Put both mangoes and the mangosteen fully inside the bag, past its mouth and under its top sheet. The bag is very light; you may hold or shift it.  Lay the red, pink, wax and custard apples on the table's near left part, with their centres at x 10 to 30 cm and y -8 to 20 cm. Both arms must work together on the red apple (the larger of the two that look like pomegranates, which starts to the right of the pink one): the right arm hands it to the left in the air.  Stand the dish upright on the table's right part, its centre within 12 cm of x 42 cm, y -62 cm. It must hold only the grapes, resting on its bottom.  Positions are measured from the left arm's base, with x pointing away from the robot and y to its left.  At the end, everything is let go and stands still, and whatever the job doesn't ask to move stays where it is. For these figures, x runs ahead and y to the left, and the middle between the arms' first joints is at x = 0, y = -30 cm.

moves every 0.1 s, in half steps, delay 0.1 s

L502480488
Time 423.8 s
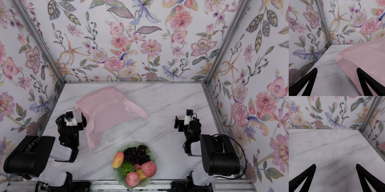C549 R563702376500533594600495501094 L397690370470509595594519528094

L501460476
L529440459496506499500
L557440449488512496500
L580488458474516497500
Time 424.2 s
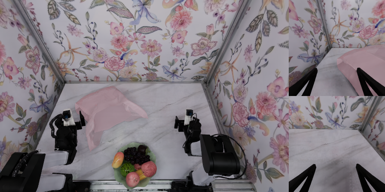C549 R563702376500533594600495501094 L400679367473503596595516526094

L578532472462514499500
L576552488458512501500
L545546492466504502500
L542526483476504499500
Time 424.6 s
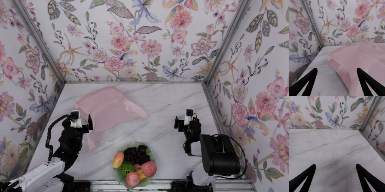C549 R563702376500533594600495501094 L415679362487516598598518511094

L547508476480506495500
L567498468483512494500
L545492478489506495500
L536500468485506494500
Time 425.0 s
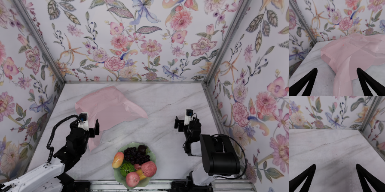C549 R563702376500533594600495501094 L425682358495526596598518500094

L540504459482508496500
L553498446481514493500
L537494462487508494500
L524500455484504496492
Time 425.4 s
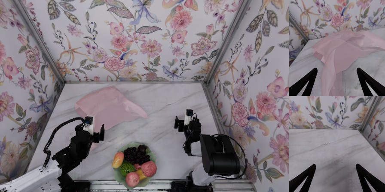C549 R563702376500533594600495501094 L434683352506534594598515488094

L523506445482506498492
L535500430480512495500
L519494450486504496500
L509498449486502498500
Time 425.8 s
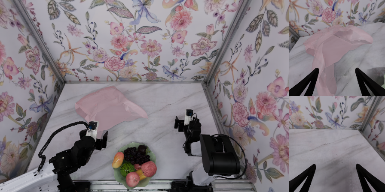C549 R563702376500533594600495501094 L442684343516542589597511477087

L506502438484504498500
L516500423482508498500
L505496446488502498500
L495496447488498498492
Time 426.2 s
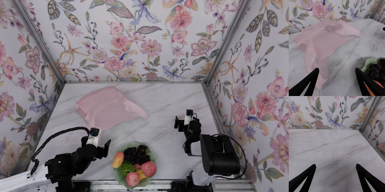C549 R563702376500533594600495501094 L447684333526548583594506467087

L492500440488498500492
L500496423486506498500
L492492449490500499500
L486496454492496499495
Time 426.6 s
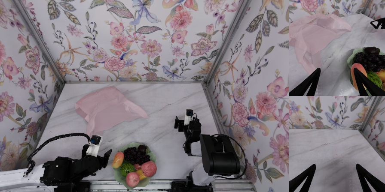C549 R563702376500533594600495501094 L451685321535555576591501458079

L487500446490496501495
L499498429490504501500
L491494457494498501500
L490498470494496499500
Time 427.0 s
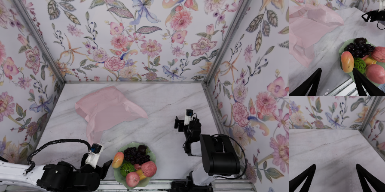C549 R563702376500533594600495501094 L454687310541561568587496451075

L491500479494496499500
L502500472494502499500
L505500474496504499500
L503500478496504499500
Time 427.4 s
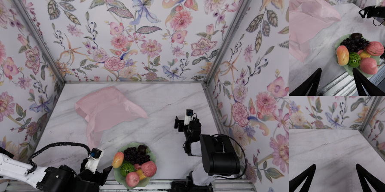C549 R563702376500533594600495501094 L455688304544563564586491450075

L500498486
L501502494498502502495
L502506502498502504495
L505508505498504504500
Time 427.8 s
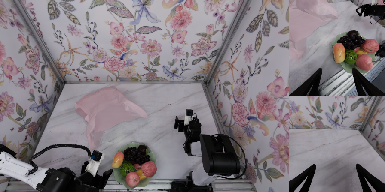C549 R563702376500533594600495501094 L456689302546564561585488448071

L505512507498506504500
L503518506497508506500
L501518506499508506500
L499512504501508506500
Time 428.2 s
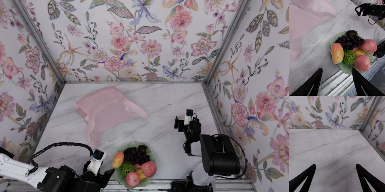C549 R563702376500533594600495501094 L458690302548566558584484448070

L496508501503506506500
L494506503505504507500
L491506505505502509500
L489508505505502509500
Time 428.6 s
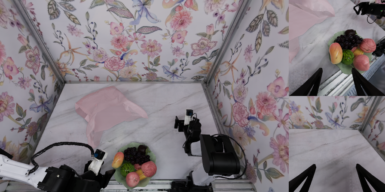C549 R563702376500533594600495501094 L459690302550566556582484446070

L491506505503502506500
L491506505503500506500
L494504503
L494502501
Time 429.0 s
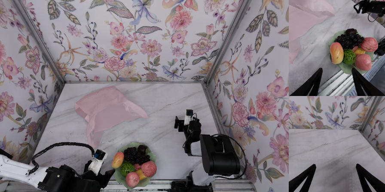C549 R563702376500533594600495501094 L458691302549566557582486445070

L496500501
hold
hold
hold
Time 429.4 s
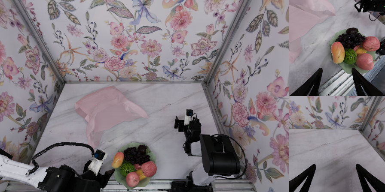C549 R563702376500533594600495501094 L457691303548567557582488445070

hold
L514514516500504498500
L528530532500510498500
L538540537500514498500
L551532525499520496500
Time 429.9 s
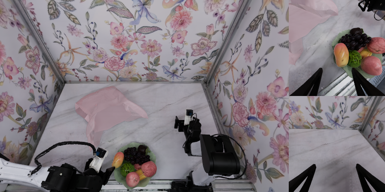C549 R563702376500533594600495501094 L457695307545567559584491447070

L559518514497522490500
L557514509497518490500
L546508504499516490500
L542504501499514490500
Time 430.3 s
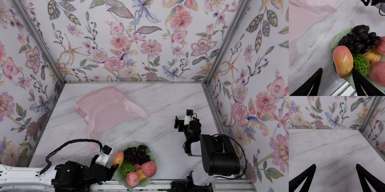C549 R563702376500533594600495501094 L461701312546569556582492443070

L536500503500510488500
L531502506499508490500
L530502506499506490500
L530502506499506490500
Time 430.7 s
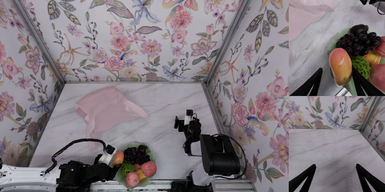C549 R563702376500533594600495501094 L464703313548568555580491441070

L530502506499506490500
L526498503499506490500
L522494501499506490495
L518492498499506490495
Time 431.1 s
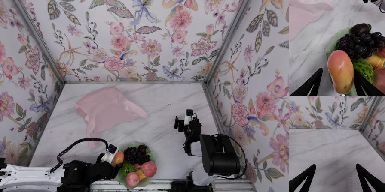C549 R563702376500533594600495501094 L465705314547569555580492441069

L516490498499504490490
L516490498499504492490
L514492498499504492490
L512492498499504494490
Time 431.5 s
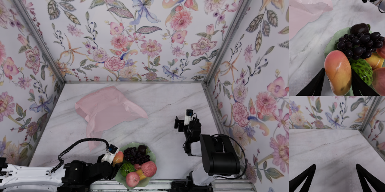C549 R563702376500533594600495501094 L466705314549568555580491440056

L508494499499502494490
L506496499499502496490
L506496497499502496490
L506496497498502498490
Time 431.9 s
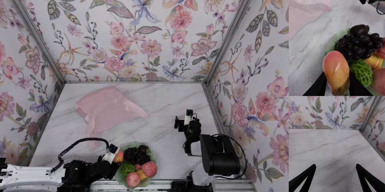C549 R563702376500533594600495501094 L467705314550568554579489440043

L504496499500502498490
L502496498500500498495
L502496500500500498495
L502498500500500498495
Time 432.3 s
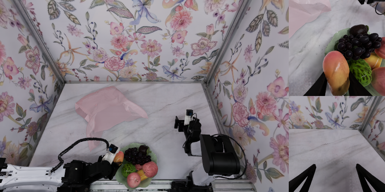C549 R563702376500533594600495501094 L467705314551568553579489439042

L500498502500500500505
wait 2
R496480487494498499500 L505474505
R489458474486494496500 L513450508
R473432446474490495500 L514422514501484496500
R457426424463486491500 L510408517501472492500
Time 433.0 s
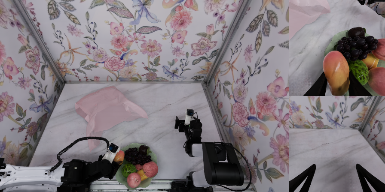C549 R563697373500535594600495502094 L469701314552567553578487439042

R445468410453484492500 L491442525501462494500
R448518403445488491500 L475478535500458498500
R456556400439492488500 L466502542500458500500
R474554420449496489500 L471502535502466500500
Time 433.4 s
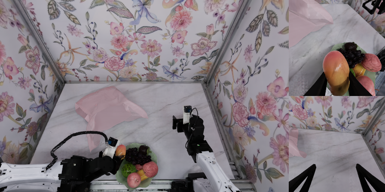C549 R553683363492544590599493513094 L471691317550563559584481449042

R477524426461500491500 L475498541504466497500
R475502428467500494500 L476498547505464495500
R462492420469498494500 L475502557507460493500
R476490436476500495500 L480500546507466495500
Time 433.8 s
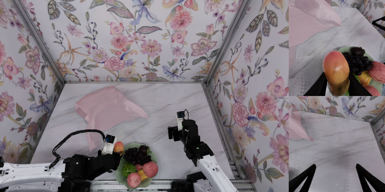C549 R546686352489561579597491521094 L468692321542562566590480462042

R482496435474504495500 L482502546507466493500
R481498429473504492500 L480506548507466493500
R470488422471502492500 L475508555507462491500
R482488437479504493500 L478508544507468495500
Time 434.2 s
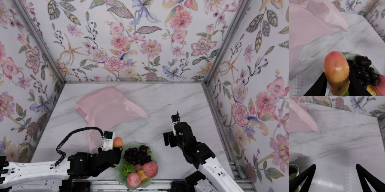C549 R539684342486569571596491527094 L467693327535559572594476474042

R490492438477508493500 L476510543505468495500
R488496434473508490500 L474512545505466495500
R475490424471504490500 L471512555507460493500
R488490440479506491500 L477508541507468495500
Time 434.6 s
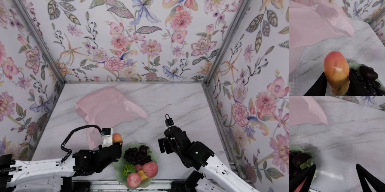C549 R532682332484577562594493533094 L465694333527557577595472487042

R493492441479508489500 L477506541507468495500
R492492434477508489500 L476502545507466493500
R479486427475504489500 L473506553507460491500
R489488444481506490500 L480500544507468493500
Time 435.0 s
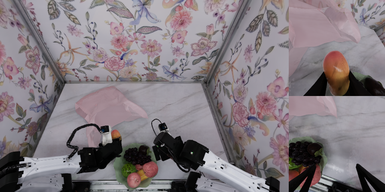C549 R525680322484584551592494538094 L463697339518556581595469500042

R495490445479508489500 L484494544509468491500
R492490438477506487500 L486490549509466489500
R477486426475502489500 L481494554509462489500
R486490440479502491500 L482496542509468493500
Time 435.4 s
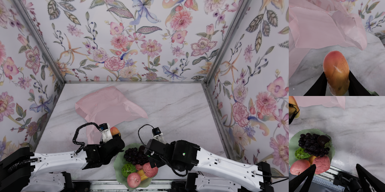C549 R519678313485589543591495541094 L461699344509554584593465512042

R488502438473502489500 L479500542511464493500
R485508431470500486500 L476504547511460491500
R479506431469498488500 L473508551511458491500
R483520445469496488500 L469516554515454492500
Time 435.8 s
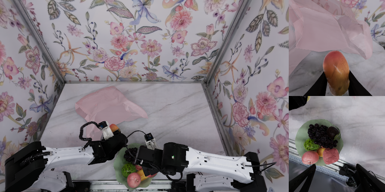C549 R512678304488594531590497544094 L460701350499552585589461525041

R498530466473498489500 L467518552517452492500
R505528478479498491500 L470514543515458494500
R508520485485498492500 L471510539515462496500
R513514490491498491500 L474506533515466496500
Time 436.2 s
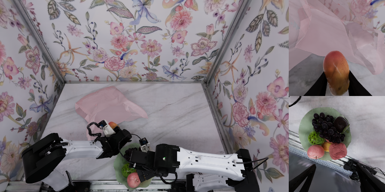C549 R509681299489597521589501546094 L458706357485549586581456539041

R515512492493498491500 L474510531512466498500
R517510494495498489500 L473512525510470501500
R517510496497498490500 L473508519510474503500
R517510496497498490500 L472508515507476505500
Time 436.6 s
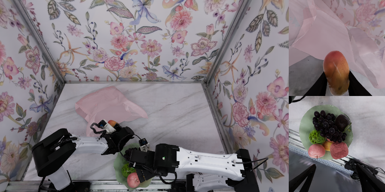C549 R508681298488598519589502546094 L457708361477546586573450547041

R517508496497498492500 L472508513507478507500
R517508496497498492500 L472510513505478509500
R512504498499500494500 L472512513505478509500
R508502499 L473510509503482510500
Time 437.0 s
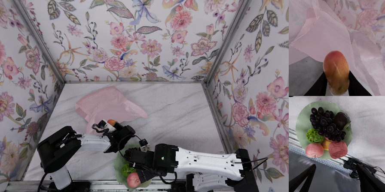C549 R510682298491598517589500547094 L456709364472545585568447550041

L475506503502486512500
L476502499500490512500
L478502497500490512500
L478502497500492514500
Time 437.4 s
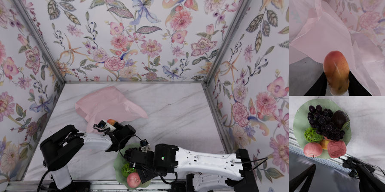C549 R511682298492598517588499547094 L456710365470544585566445552041

L478502497500492514500
L482502498500494512500
L486502498499496510500
L492500499499496506500
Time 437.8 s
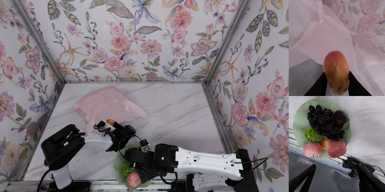C549 R511683298492598517588499547094 L454710365466542584567448554041

hold
hold
hold
hold
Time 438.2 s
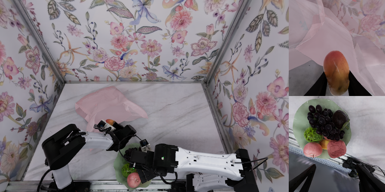C549 R511683298493598517588499547094 L453710365463542583567449555041

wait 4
L493508519500502502500
L485512538499502506500
L476518561499502510500
L474520575498504512500
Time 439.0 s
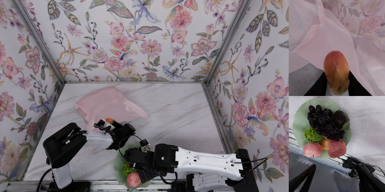C549 R511683298493598517588499547094 L450711368461541583567450556041

L483516572499508510500
L488506579499510508500
L493496586501512504500
L498490578504512502500
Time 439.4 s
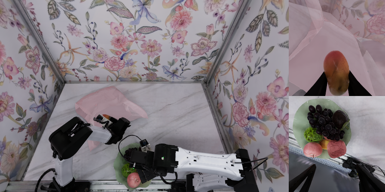C549 R511683298493598517588499547094 L443715378455539581569457559041

L494490580504512502500
L494490580503514504500
L496488576504512502500
L497488570504512502500
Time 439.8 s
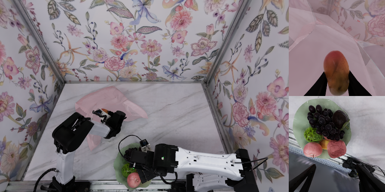C549 R511683298493598517588499547094 L438715389454537581570460559041

L502488561504512501500
L505488555504514501500
L504490549504512501500
L507490543504512499500
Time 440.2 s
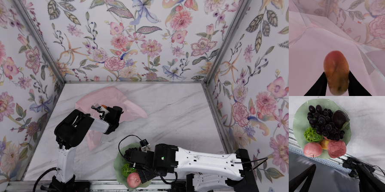C549 R511683298493598517589499547094 L434715397453535581572462558041

L514488532506512497500
L515490528506512497500
L515490528504510497500
L510492532505510495500
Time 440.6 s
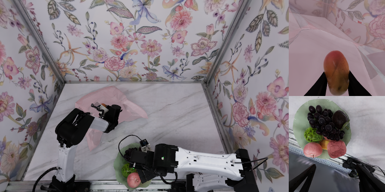C549 R511683298492598517589499546094 L433716400453535581573463558041

L508492533505510495500
L508494531505510495500
L513494526505510495500
L517492522505510495500
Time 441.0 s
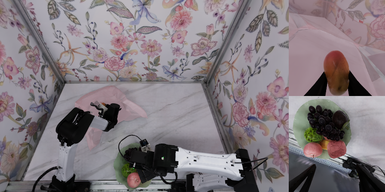C549 R510683298492598517589499546094 L432716402453535581573463558041

L518492518505510495500
L518490516504510497525
L516490516504510497525
L517494512502510496514
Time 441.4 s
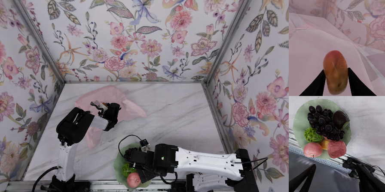C549 R510683298492598517589499546094 L432715404454534582573461557058

L511504505500508498500
L508502503500506498500
L504502502
hold
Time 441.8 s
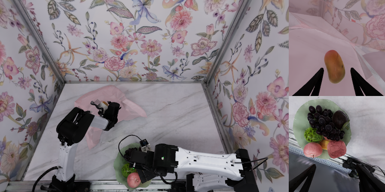C549 R510683298492598517589499546094 L434715405457533584574460554065

L498504498
L498504498
L497504496
L497504496
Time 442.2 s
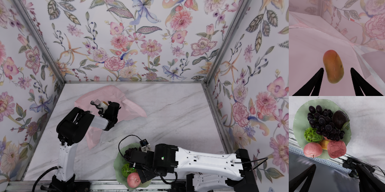C549 R510683298492598517589499546094 L434715405458533584574460553065

L497504496
L499504496
L499504496
L496504498
